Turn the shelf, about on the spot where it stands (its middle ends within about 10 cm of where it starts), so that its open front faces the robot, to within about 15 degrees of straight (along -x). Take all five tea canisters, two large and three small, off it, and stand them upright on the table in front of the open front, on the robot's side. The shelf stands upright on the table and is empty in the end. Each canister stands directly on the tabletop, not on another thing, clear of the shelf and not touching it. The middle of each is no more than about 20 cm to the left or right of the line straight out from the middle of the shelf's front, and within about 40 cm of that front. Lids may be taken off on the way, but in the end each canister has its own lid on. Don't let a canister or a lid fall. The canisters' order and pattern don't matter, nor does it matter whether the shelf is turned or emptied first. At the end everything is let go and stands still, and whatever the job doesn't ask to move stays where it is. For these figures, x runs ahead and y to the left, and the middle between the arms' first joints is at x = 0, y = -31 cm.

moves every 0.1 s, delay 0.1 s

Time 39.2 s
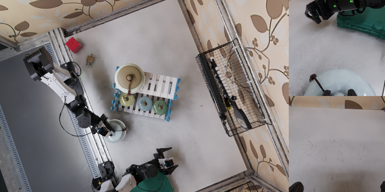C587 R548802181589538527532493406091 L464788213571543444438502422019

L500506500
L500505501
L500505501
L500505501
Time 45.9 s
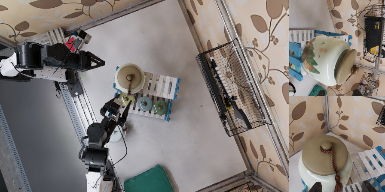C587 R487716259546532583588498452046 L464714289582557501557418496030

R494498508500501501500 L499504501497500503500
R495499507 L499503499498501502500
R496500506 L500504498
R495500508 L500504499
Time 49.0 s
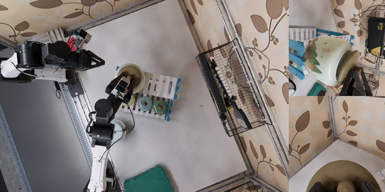C587 R491720280545527585587510451046 L464715290581558500558419499030

R504493505504498500500
R504493503504499500500
R503494502503499500500
R504495502503499500460
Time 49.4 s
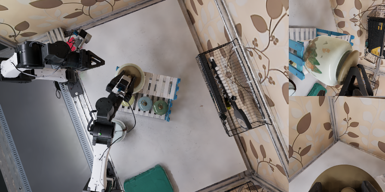C587 R492720281544526586587511452046 L464715290581558500558419499030

R504495501503499500460
R503496501502499500475
R500497502502499500481
R501497501502500500481
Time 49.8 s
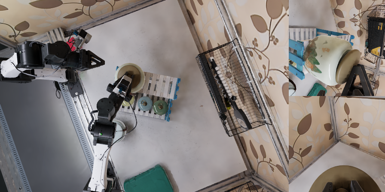C587 R492720281544525586587512452020 L464715290581558500558419499030

R501497501502500500481
R501493500
R500489500
R500486499
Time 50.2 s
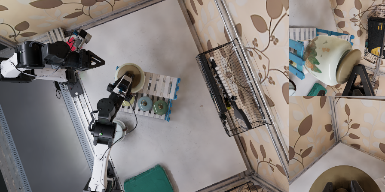C587 R492719282543524587587513453020 L464715290581558500558419499030

R500483499
R499484496
R499485495
R499488495
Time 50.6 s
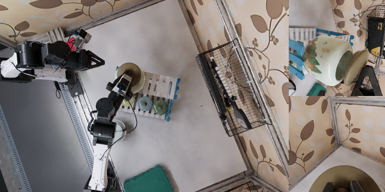C587 R493713282543521588587514453020 L464715290581558500558419499030

R499491496497500500490
R499497496497500500490
R499501496496500500490
R499503496496500500490
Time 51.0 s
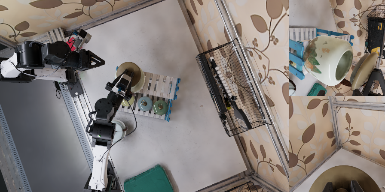C587 R493710282543521587587514453020 L464715290581558500558419499030

R499502497
R499500496
R499499496
R499499497
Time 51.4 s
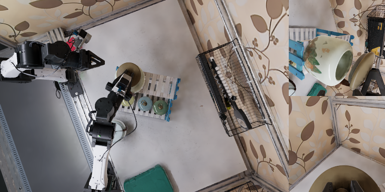C587 R493711282543523587587513453020 L464715290581558500558419499030

R499499498
hold
hold
hold
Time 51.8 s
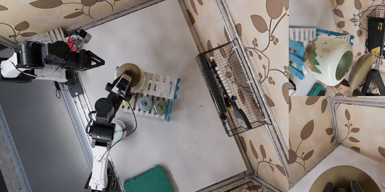C587 R492711281543524587587513453020 L464715290581558500558419499030

hold
R497498492
R495498485
R491498471
R488491458
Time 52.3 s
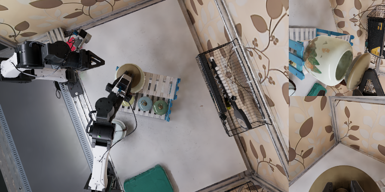C587 R492714280543527586587512452020 L464715290581558500558419499030

R488481462505500499490
R486477460506499498490
R485483460504498498490
R484497458500498498490
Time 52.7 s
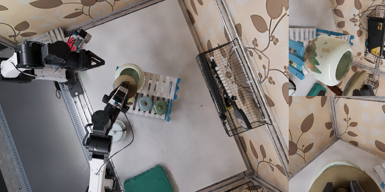C587 R489712269542527587588511454020 L464715290581558500558419499030

R482502457497496497490 L507501496500501502500
R481506456495494496490 L515501492500502503500
R481509455494493496490 L520503489500502505500
R480513456492492496490 L528507488500501508500
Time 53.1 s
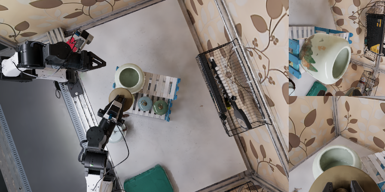C587 R484712256540528587590509457020 L467714287581559497558419496030

R479516456491491496490 L532507487500501509500
R482515467492492496490 L525506490500500507500
R485516472492493497490 L525508490500500508500
R487515478493494497490 L522507490501500508500
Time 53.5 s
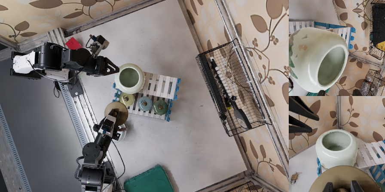C587 R479714244535532588593503462020 L479716282576565493565424493030

R490515484494495498490 L516502492501499505500
R492511489496496498490 L516509495501499506500
R494508494497497499490 L514513497501498507500
R495506496 L515509498500498505500
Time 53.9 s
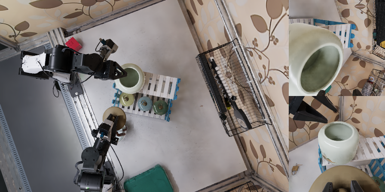C587 R477716240532535588594500466020 L486716279573568492567427491030

R496506496 L515510497500498505500
R496505497 L509509499500498504500
R497504497 L507508499500498503500
R498502497 L506507501501498503500
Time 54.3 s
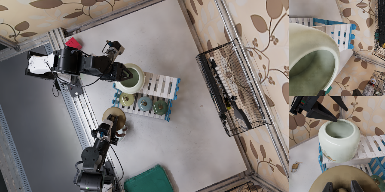C587 R476718239531537588594499467020 L491718277571570491569428491030

L507507501501498502500
L509508501501498502500
L509508500
L510508500
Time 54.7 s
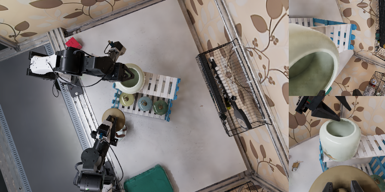C587 R476718239531536588595499467020 L492718277571570491569429491030

L508508501
L506506501
L504505502
L503505502
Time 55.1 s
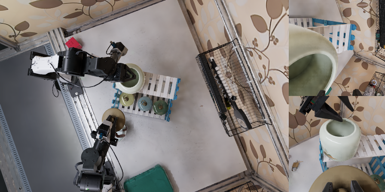C587 R476718239531537588595499467020 L494719277571570492570429490030

L503505502
L503505502
L503505501
L503505501
L502504500
L501503500
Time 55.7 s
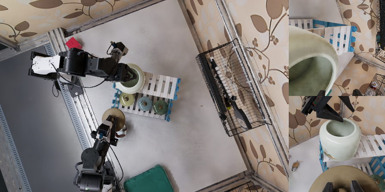C587 R476718239531537588595499467020 L495720277570571493570430491030

hold
hold
hold
hold
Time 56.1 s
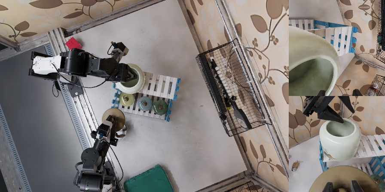C587 R476718239531537588595499467020 L495721277570571493571430491030

hold
L504505499500500502500
L509512499500500505500
L514517498500500506500
L515519498500500506500
L512515499500500504500
L509511499
